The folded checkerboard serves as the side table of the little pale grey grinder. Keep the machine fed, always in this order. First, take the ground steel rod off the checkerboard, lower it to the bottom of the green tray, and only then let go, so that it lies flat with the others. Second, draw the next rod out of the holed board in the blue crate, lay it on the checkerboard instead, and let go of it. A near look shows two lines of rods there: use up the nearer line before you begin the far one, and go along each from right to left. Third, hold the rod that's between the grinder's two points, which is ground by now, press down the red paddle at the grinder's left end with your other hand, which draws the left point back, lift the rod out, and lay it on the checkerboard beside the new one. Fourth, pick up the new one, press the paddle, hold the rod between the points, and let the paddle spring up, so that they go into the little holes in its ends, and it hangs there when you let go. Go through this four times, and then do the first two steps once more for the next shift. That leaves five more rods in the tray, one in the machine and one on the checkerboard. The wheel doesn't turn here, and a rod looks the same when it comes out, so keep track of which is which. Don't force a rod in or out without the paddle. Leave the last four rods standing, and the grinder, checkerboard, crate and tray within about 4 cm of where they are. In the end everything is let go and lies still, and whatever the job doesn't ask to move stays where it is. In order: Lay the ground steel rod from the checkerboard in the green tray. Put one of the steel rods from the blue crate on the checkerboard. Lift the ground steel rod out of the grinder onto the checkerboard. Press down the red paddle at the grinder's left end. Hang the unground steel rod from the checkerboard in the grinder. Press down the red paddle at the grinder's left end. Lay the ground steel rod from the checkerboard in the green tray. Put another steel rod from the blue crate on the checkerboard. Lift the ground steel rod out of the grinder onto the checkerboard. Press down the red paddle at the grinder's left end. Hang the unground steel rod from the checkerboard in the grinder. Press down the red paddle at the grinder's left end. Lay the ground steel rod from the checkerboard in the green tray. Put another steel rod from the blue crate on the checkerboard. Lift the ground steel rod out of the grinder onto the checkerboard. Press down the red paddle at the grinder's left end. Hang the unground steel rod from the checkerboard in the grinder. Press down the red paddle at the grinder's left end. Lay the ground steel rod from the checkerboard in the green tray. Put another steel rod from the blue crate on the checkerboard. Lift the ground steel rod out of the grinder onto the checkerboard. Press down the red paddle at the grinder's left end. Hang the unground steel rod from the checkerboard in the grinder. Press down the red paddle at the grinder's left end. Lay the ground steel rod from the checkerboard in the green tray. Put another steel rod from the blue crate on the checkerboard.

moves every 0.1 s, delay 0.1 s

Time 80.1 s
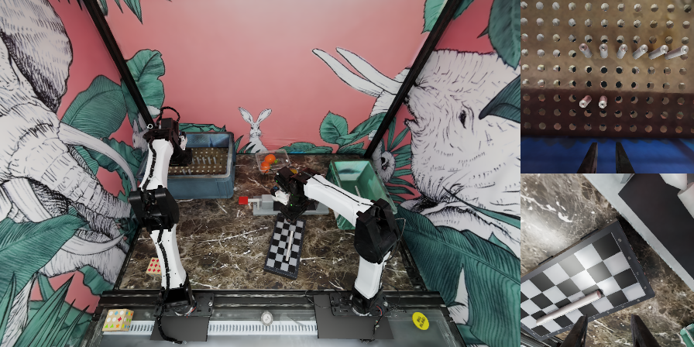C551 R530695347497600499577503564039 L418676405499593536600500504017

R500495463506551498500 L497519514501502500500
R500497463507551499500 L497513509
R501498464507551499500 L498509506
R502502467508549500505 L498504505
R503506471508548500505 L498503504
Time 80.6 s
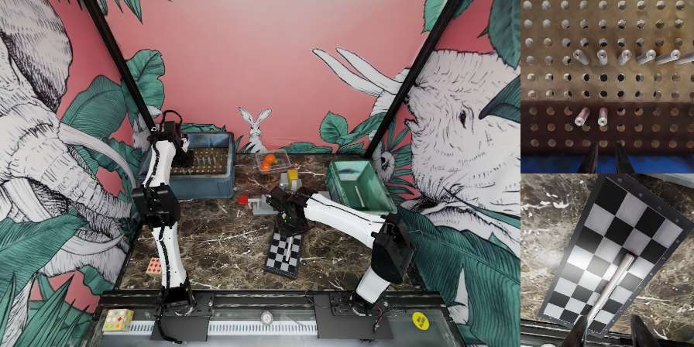C551 R526694330500600505599500516040 L417681408500593536600499502017

R505510480507540500500 L498504504
R505512489507533500500 L498504504
R506508498506522500500 L498503503
R506503502506514500500 L498503501
R507499504505508499500 L498502501
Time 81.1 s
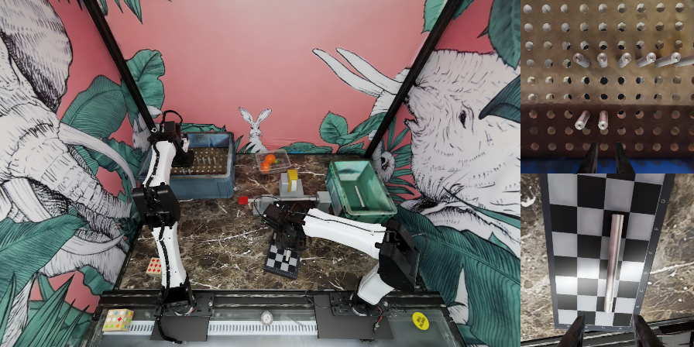C551 R525698322502600508598500479043 L417682408500593537600500501017

R508498504505505499500
R509498503504504498500
R509498502504503498500
R507498502503502498500
R505499501
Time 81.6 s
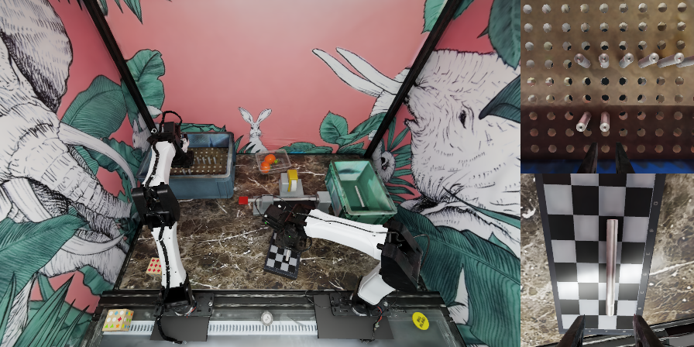C551 R525698323502599512596501473043 L417683409500593537600500501017

R503500500
R503501499
R502501499
hold
hold
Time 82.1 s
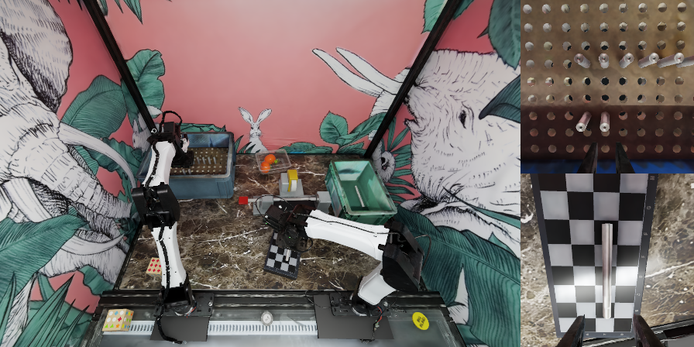C551 R526698323503599513596501472043 L417683409500593537600500501017

hold
R500504500
R499509500
R498517501
R495522503
R493524505
R492526505500499501500
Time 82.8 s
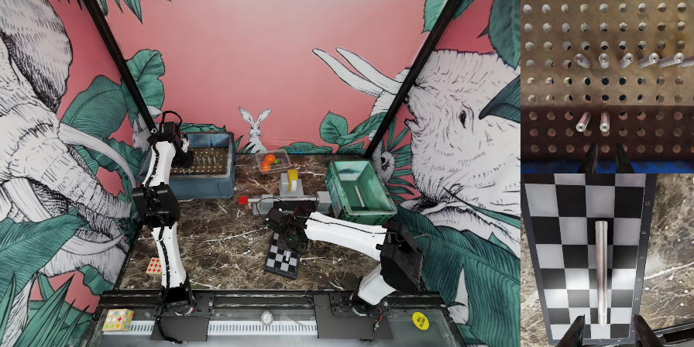C551 R527702323504599513596500472043 L417683409500593537600500501017

R493524505
R494521504
R495517504
R496516503
R497514502
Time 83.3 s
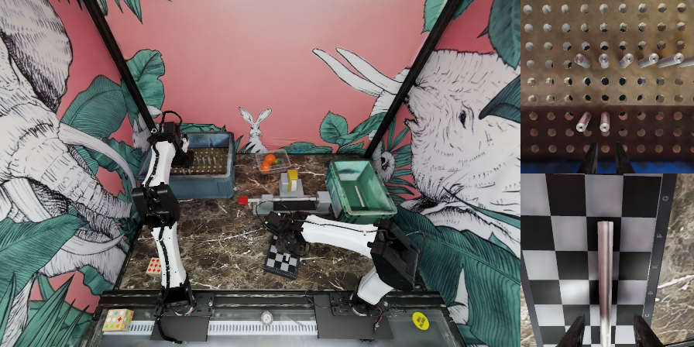C551 R527708323504599513596500472043 L417683409500593537600500501017

R497513502
R497511502
R497510502
R498509501
R499508501
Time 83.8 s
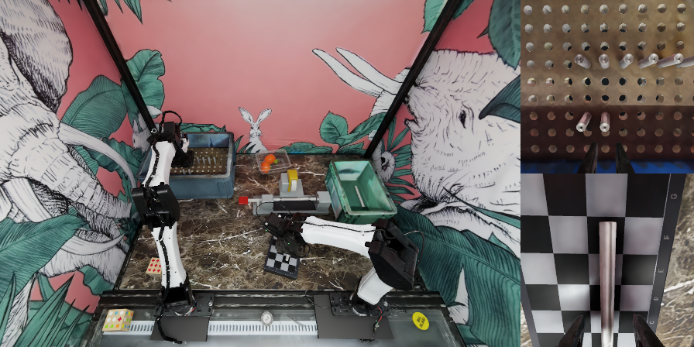C551 R526709323503599514596501472043 L417682409500593537600500501017

R499508501
R499508501
R499507501
R499504501
hold
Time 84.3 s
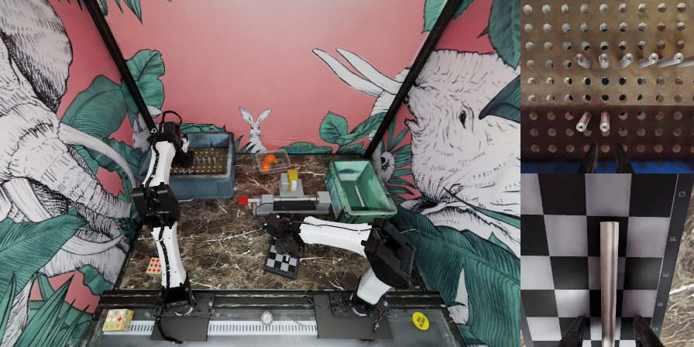C551 R526711323504599513596500473043 L417682409500593537600500501017

hold
hold
R499501500500499500460
R499501500500499500460
R500500499499499500478
R501500499499500500490
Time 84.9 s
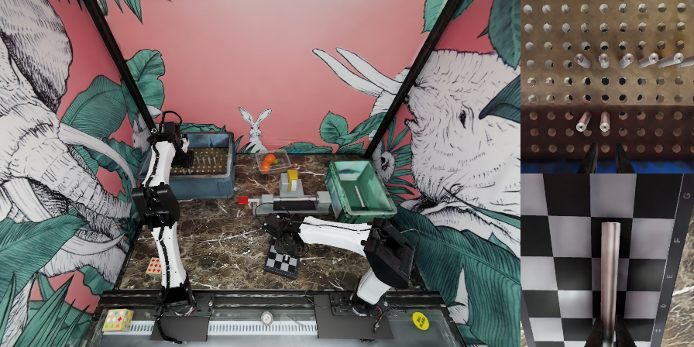C551 R526711324503599514596501473011 L417682409500593537600500501017

R501500499499500500490
R500500498499499500490
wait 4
R500496499
R501491499
R500480499
R500468499
R501455504
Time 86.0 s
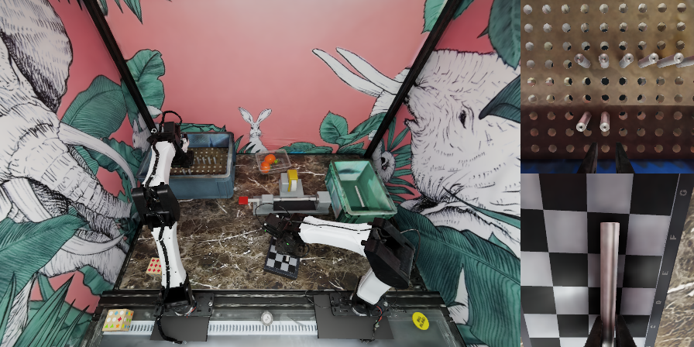C551 R526710323505599511597498475011 L417682409500593537600500501017

R503447508503500502490
R518446517504499501490
R531449524504498499490
R547454534505496497490
R555456540505494496490
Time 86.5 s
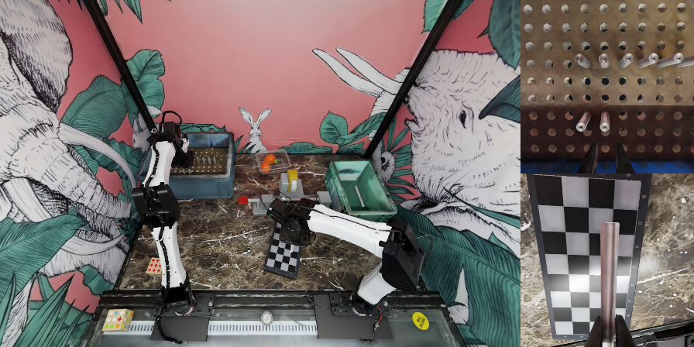C551 R531695328504599511597499475011 L417682409500593537600500501017

R560457544506491495490
R561456546507489494490
R560457546507488493490
R560457546506487492490
R560462547505488491490
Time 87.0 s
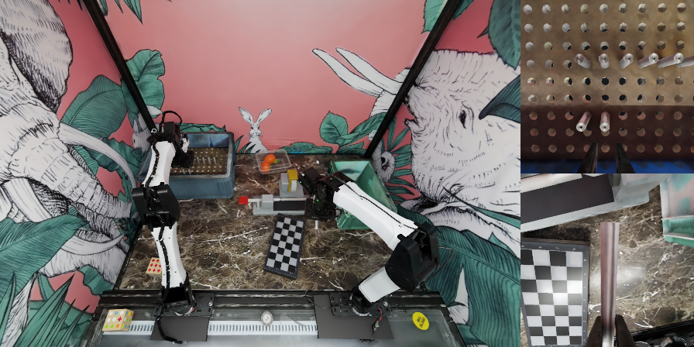C551 R554683345508599513598495479011 L417682409500593537600500501017

R561469547504488489490
R562481546502488488490
R563486546501488488490
R565488548501489489490
R566489550501489489490
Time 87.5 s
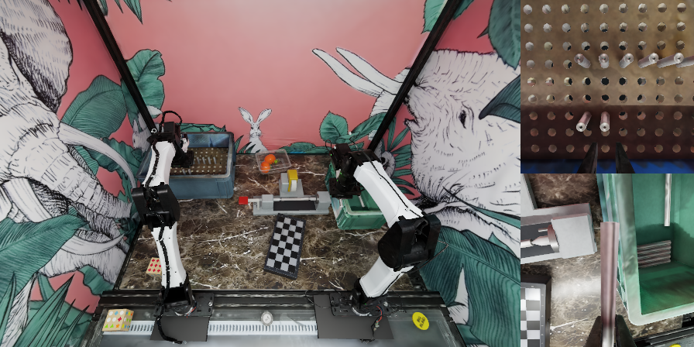C551 R579676363515598513598486488011 L417682409500593537600500501017

R566492550501489489490
R566496549500490488490
R559508541500491489490
R552518535500492490490
R537534524501494492490
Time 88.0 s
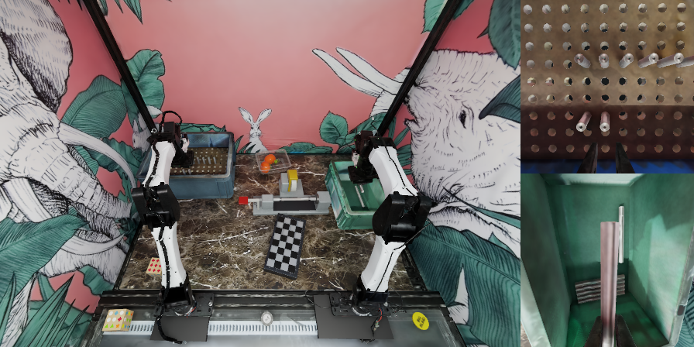C551 R604679380523597510597477498011 L417682409500593537600500501017

R527543521504495493490
R519550517505497494490
R517550517507499495490
R518542521510500495490 L500502500
R519536521510501496490 L500505501
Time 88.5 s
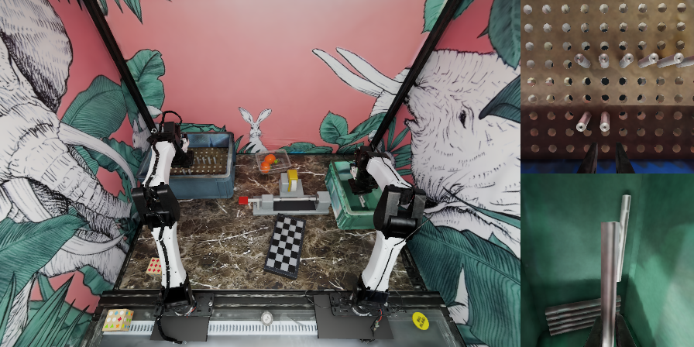C551 R611701380525597504597475505011 L417682409500593537600500501017

R516528521510501496490 L500511502499500500500
R513522520510501496490 L500516502497500499500
R510517517509501496490 L500521503496500499500
R508514516508502496490 L500522503496500499500
R508511515507502497490 L500518503
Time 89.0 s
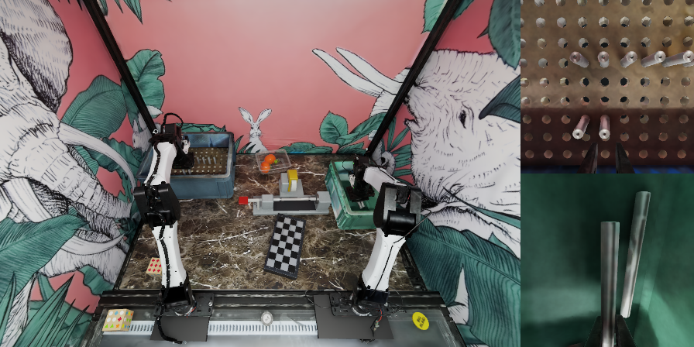C551 R613715382526596508596473505011 L417687409500594534600499501017

R507509513506502497490 L500513503499500500500
R507507511506502497490 L500513504
R507506510505502497490 L500519504
R507504510505502497490 L500521503
R506505509504502497490 L501519502
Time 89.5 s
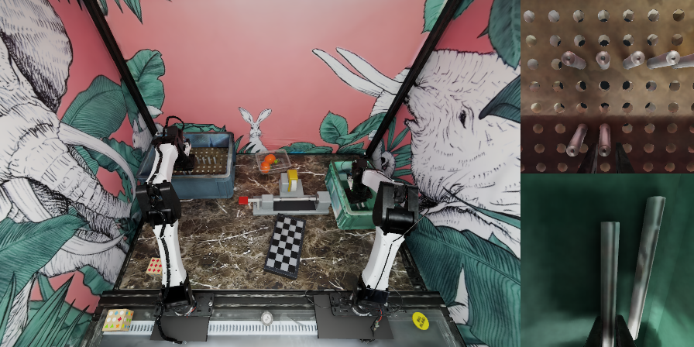C551 R614719383527596510596473505011 L417691410501594533600499501017

R506504506503502498490 L501513502
R506503505503502498490 L501508502
R505503504502502498490 L501506501
R505503503502502498490 L501507500
R505503502502502498490 L501507500
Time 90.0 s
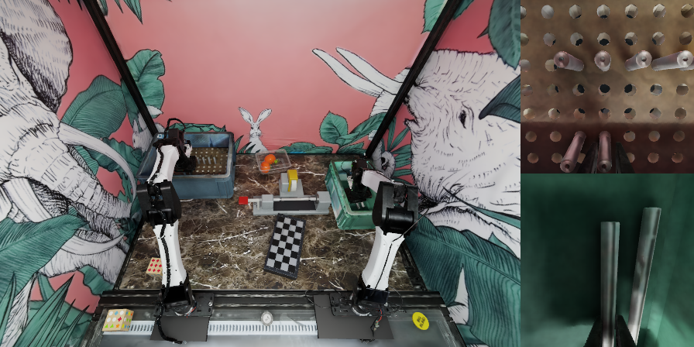C551 R614720385527596512596472504011 L416694411501594533600499501017

R505503502502502498490 L501505499
R505502502 L501503500
R505502502
R505502502
R505502502
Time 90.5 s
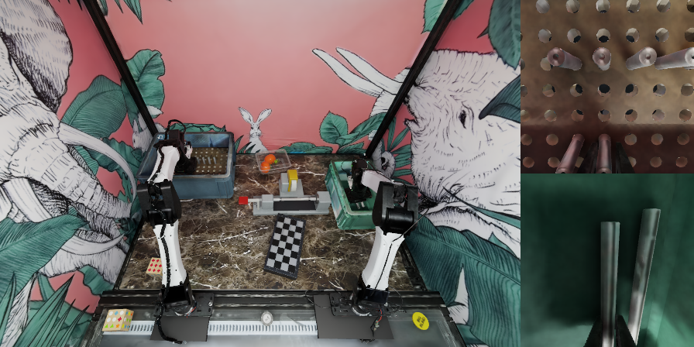C551 R614720385527595512596472504011 L417695411501595532600499501017

R505502502
R505502502
R505502502501502498514
R505502502501502498507
R505502502501502498505
R501504501
R501503502
R501503502
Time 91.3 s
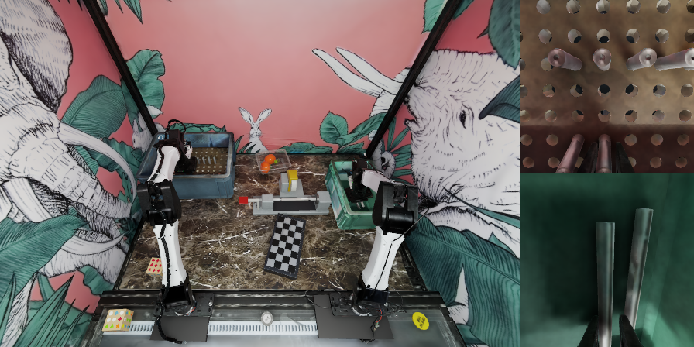C551 R615719385529595512595470504018 L417695411501595533600499502017

R501503502
R501503501 L499500499499500500495
R501503501 L499500499499500500495
R501494501 L499500500499500500495
R500485501 L500499500500500500495
R500465501 L500497501500500500495
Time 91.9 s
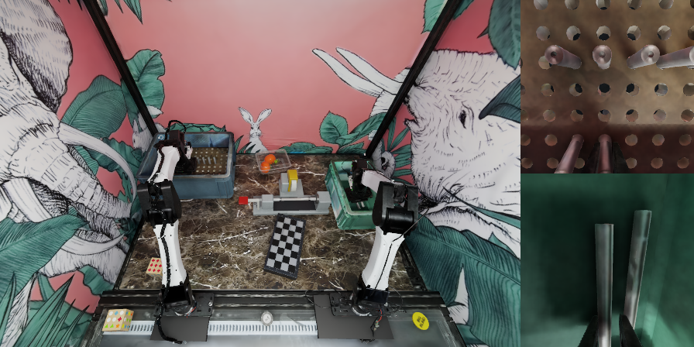C551 R615719385529595513595470503018 L416696411500595531600499502012

R499445501 L500496501501500500495
R496422502 L500496501501500500495
R492408499 L500497501501500500495
R487400495 L500490501502500500509
R484398490 L500483501
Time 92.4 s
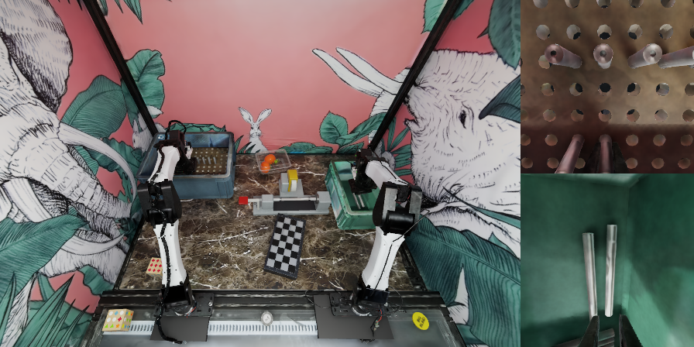C551 R616704388529595512596471502018 L416696410500595531600499502011

R479412486499497500500 L500469502505500500500
R476428481497494501500 L500457503509500501500
R466451477493486502500 L500448501512500501500
R457467477490478504500 L500435502517500502500
R443479478490468505500 L500416502523500503500
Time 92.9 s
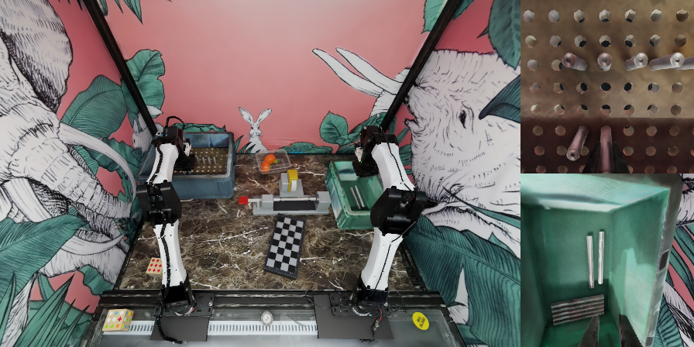C551 R609678389528595515595471506018 L416690411500594534600499502011

R433482481491461506500 L501405504527500503500
R429484483493457507506 L502405504528501504500
R428482482494456507506 L504411505527501504500
R429484481495455508507 L513419499524502505500
R430486481495455508500 L522422494522503506500
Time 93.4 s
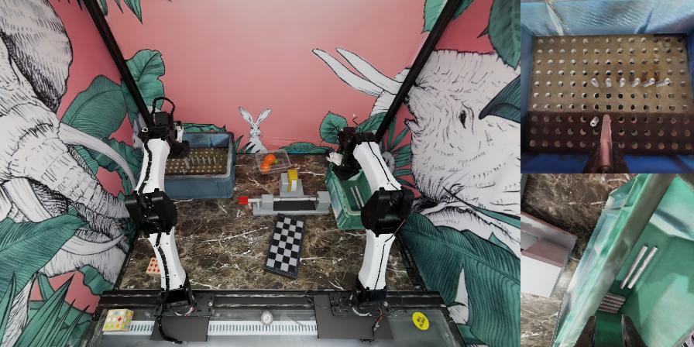C551 R585680386515598512584481551023 L416663410497584555600503502011

R431490481496455509500 L536425484519504506500
R431493482496455509500 L545430477517504506500
R431498482496455509505 L549445468512504505500
R431502484495454509505 L549460462507503505500
R434510486494456509505 L547476455504502504500
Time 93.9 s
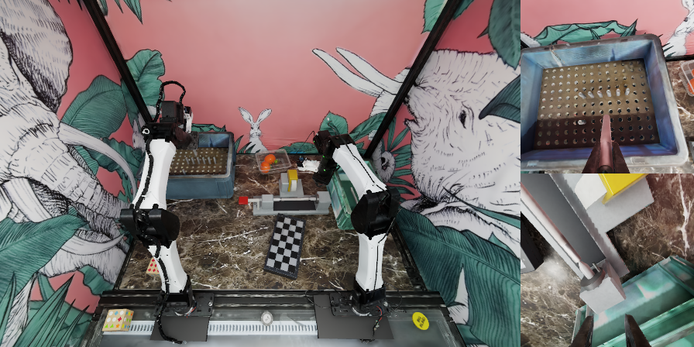C551 R559682382500600508547492588029 L434641403498573568599509494011

R438515488494457509500 L546485450503501504500
R453513488495465508500 L546493445504501504500
R464508490498471508500 L546492446507500503500
R478497493500481507500 L545498450511500501500
R486491494501488506500 L545502456514499500500
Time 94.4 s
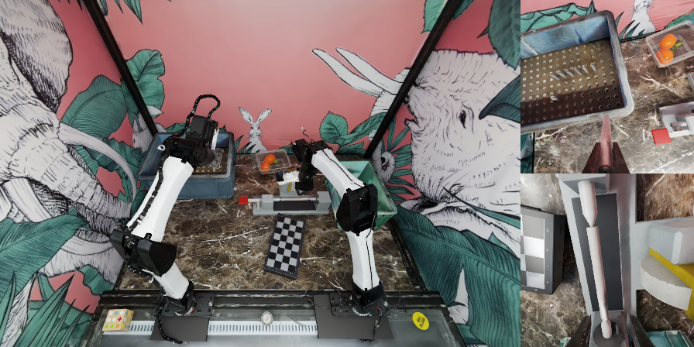C551 R542692380492600498508502600032 L458642380500576565598515484011

R491490493500492504500 L544509462517498498500
R492490492500494503500 L546511467519498496500
R493491491499495503500 L546512470521497493500
R494491491499495502500 L547511472522497490500
R494491491499496502500 L549510472523497488500
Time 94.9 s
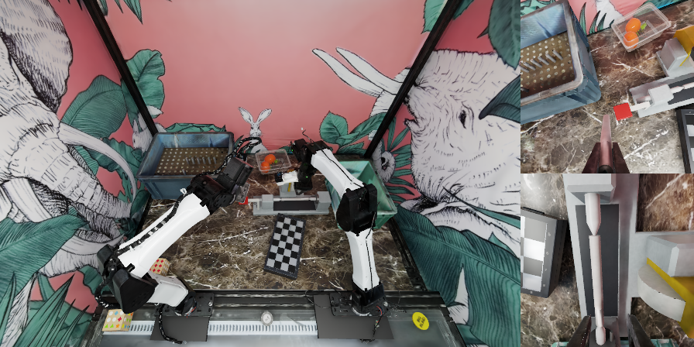C551 R540692380489599499502501600032 L480655359504570571595520475011

R496491492 L549510473522497486500
R498491495 L550511474521497484500
R501491498 L550512475520496482500
R501492500 L551516476519497481500
R501492501 L552522477518497481500
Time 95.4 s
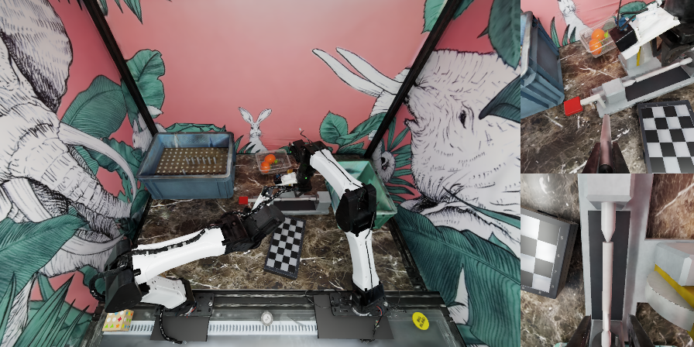C551 R539692378489599495498504600032 L503668343516556581594516470011

R501492502 L547526480516497481500
R500493502 L542526484515497480500
R500496502 L529522492513497482500
L519518497511496483500
L508512501508495485500
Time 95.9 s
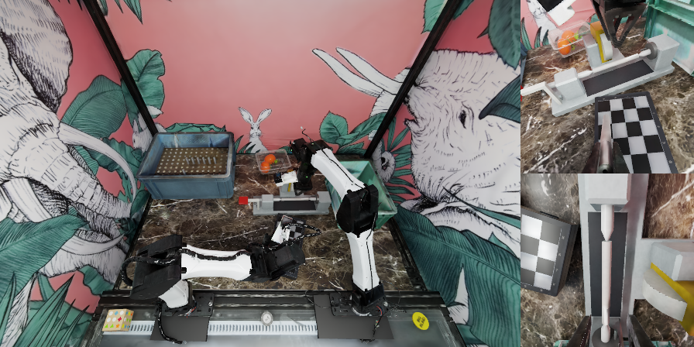C551 R539690378488599497498502600032 L520686332526545586594510466011

R501502501 L503508501507495488500
L498507496504496491500
L496509491501496493500
L493513488497496496500
L491520486492497499500
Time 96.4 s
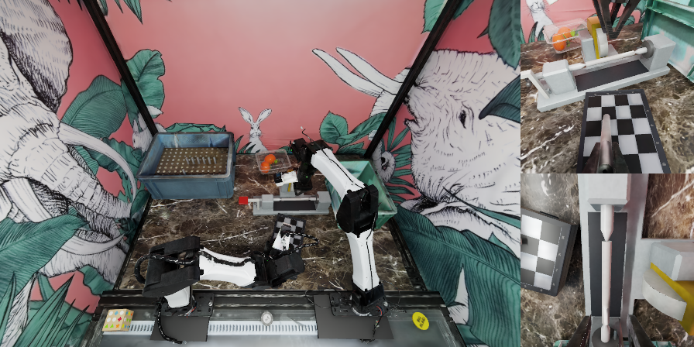C551 R539690378488599498498502600032 L522692330528540587595503469011

L489529485488498503500
L489535484484499506500
L490538485483500507500
L490539486482500507500
L491535489484500507500
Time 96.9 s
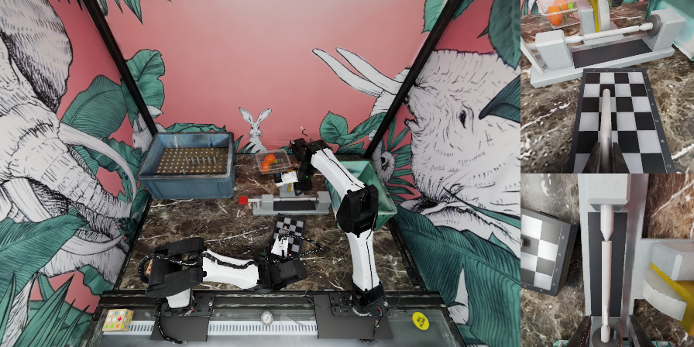C551 R539690378488599498498502600032 L520700326525552582596499471011

L492531491485500506500
L494524493488500505500
L495519496490500503500
L495513498494500503500
L495509499496500502500
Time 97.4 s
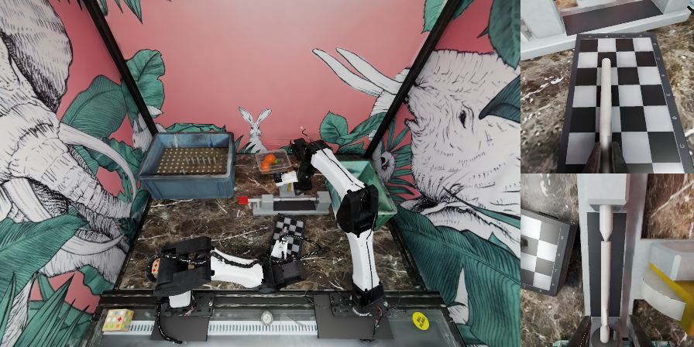C551 R538690378487599498498502600032 L520709323523564573596500470011

L495506499497500502500
L495506499498500502500
L495506499498500502500
L495506499498500502500
L495506499498500502500
L495505500
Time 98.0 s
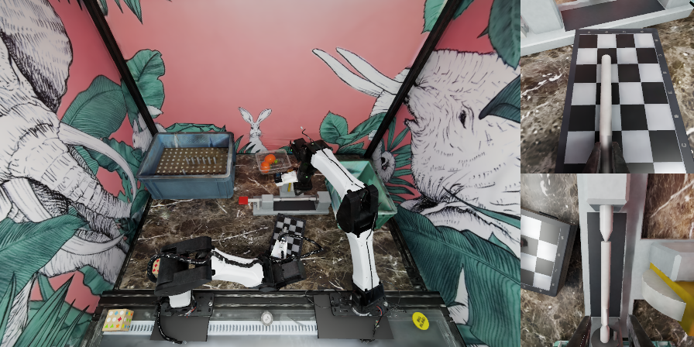C551 R538690378488599498498502600032 L520709322523565572596499471011

L496504500
L496503500
L496503500
L496503500
L497502500
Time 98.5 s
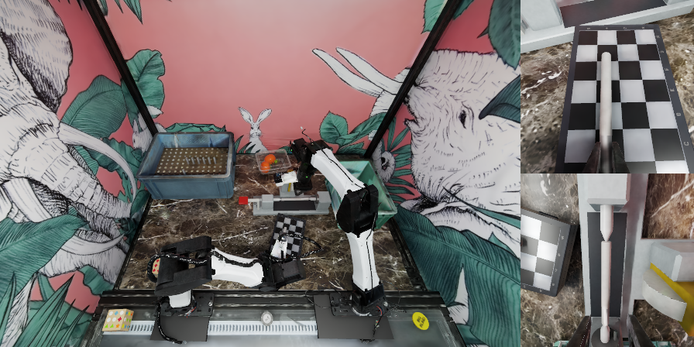C551 R538690378488599498498502600032 L519710322523567571595499470011

L498501501
L498501501
L498501501
L498501501
L498501501
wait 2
R500501500500500500507 L498500500500500501533
R500502500500500500507 L498500500500500501533
R500509500 L502489500500500500518
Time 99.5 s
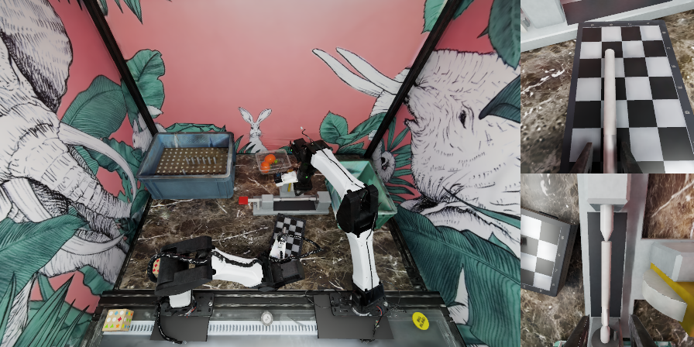C551 R539690378488599497498502600037 L518711323521567572596501471034

R500514501 L505481498
R500520501 L507467499
R499520503 L509454500499501497500
R498518505504500501500 L506445510497499497500
R497514507505500502500 L501443519495497499500
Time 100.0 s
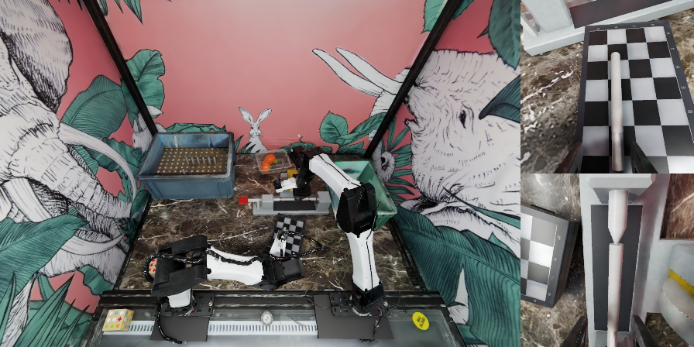C551 R539700376490599493498507600038 L517706323517569570596505471043

R496507508506500502500 L485451534489494504488
R497503508505500502500 L472459543484493508488
R497497507505500502500 L461465550478493509484
R498494506504500502500 L457467551475494508491
R499493503503500501500 L456474549473495505486
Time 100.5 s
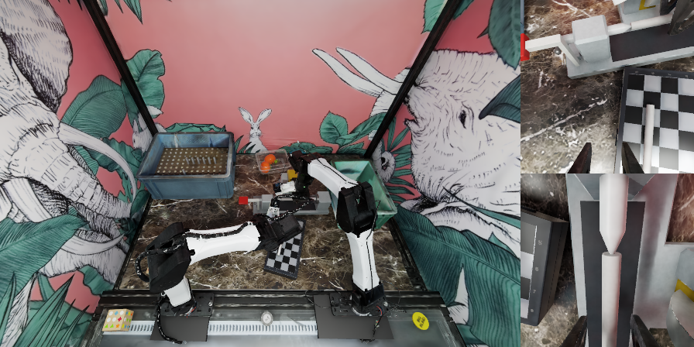C551 R539706377489599495498505600038 L507691342503581559599507486025

R499492502 L457483546471497504491
R499492501 L458492544471497500489
R499492501 L461494544471497496493
R499492501 L470500535476498493489
R500493501 L479504527481500492494
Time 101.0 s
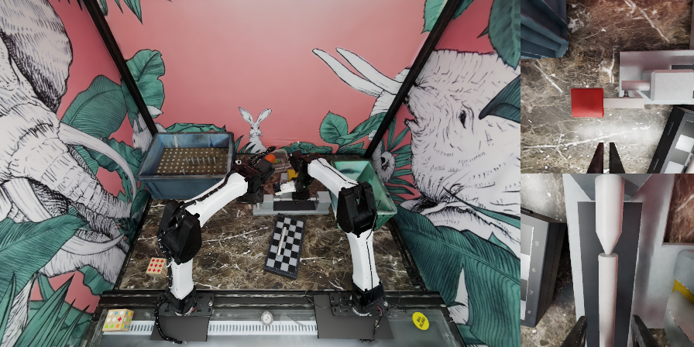C551 R539705378489599496498504600038 L487687368494596528600506502003

R500495501 L492509510487503493500
R500498500 L503509502493505494500
L509502499498505495500
L510497501501504496500
L510494502502503497500
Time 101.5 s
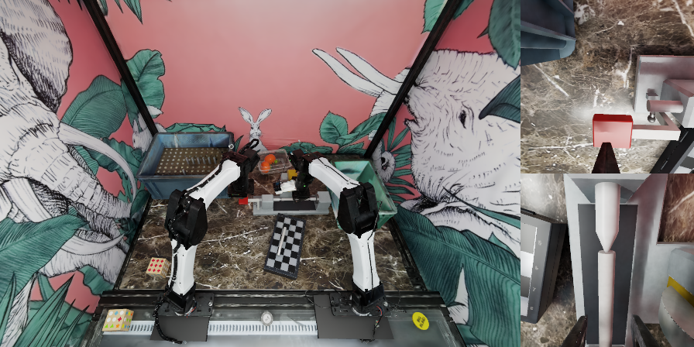C551 R539704378488599498498502600038 L480692372498599512600502504000

L509494503503503497500
L508494504503503497500
L508494504503503498500
L506494503503502498500
L505494504503501498500
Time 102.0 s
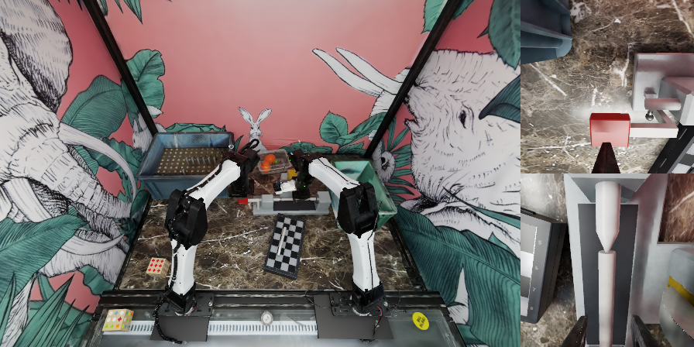C551 R539704378488599498498502600038 L481692372499599511600501502000

L505494503503501498500
L504495503
L503495502
L501495502
L500495501
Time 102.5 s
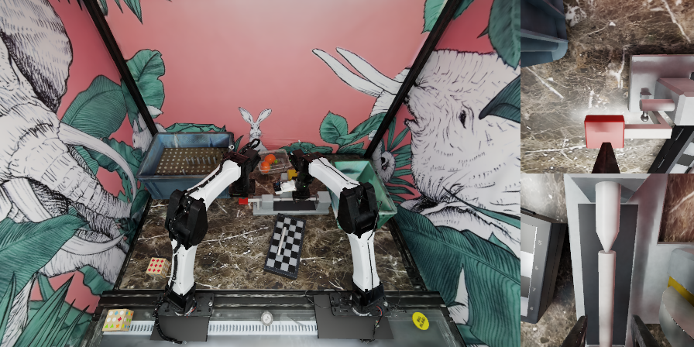C551 R539704378488599498498502600038 L482692372500599513600500501000

L500495501
L500495501
L500495501
L500496500
L499497500
L499498499
hold
